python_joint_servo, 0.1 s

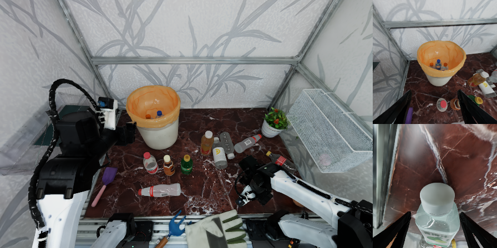R joints 25 71 34 -54 10 -99, 156 -265 38, 6 -17 -98, 82 57 -4, 86. L joints 0 55 79 -49 6 2, 286 282 394, 90 -9 -43, -11 -99 0, 80. Camera -49 59 795, 64 0 -77, -1 -100 0
right.servo_j([0.444, 1.234, 0.590, -0.948, 0.182, -1.734])
right.gripper.move(0.086)
left.servo_j([0.000, 0.952, 1.378, -0.861, 0.100, 0.036])
left.gripper.move(0.080)

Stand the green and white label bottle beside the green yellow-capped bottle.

right.servo_j([0.423, 1.296, 0.542, -0.778, 0.179, -1.754])
